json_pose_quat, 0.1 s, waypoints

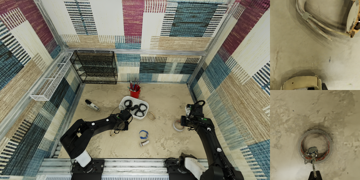R 258 -352 139, 40 -9 -91, -18 -98 2, 3. L 255 98 23, 22 -7 -97, -5 -100 7, 9. Camera -60 18 894, 62 -1 -78, 0 -100 2
{"right": {"position": [0.258, -0.352, 0.139], "rotation": [0.027, 0.973, -0.086, 0.210], "gripper": 0.003}, "left": {"position": [0.255, 0.098, 0.023], "rotation": [0.035, 0.993, -0.019, 0.111], "gripper": 0.009}}

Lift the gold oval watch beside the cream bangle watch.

{"right": {"position": [0.263, -0.350, 0.142], "rotation": [0.021, 0.971, -0.081, 0.222], "gripper": 0.000}, "left": {"position": [0.253, 0.098, 0.022], "rotation": [0.034, 0.994, -0.019, 0.106], "gripper": 0.000}}
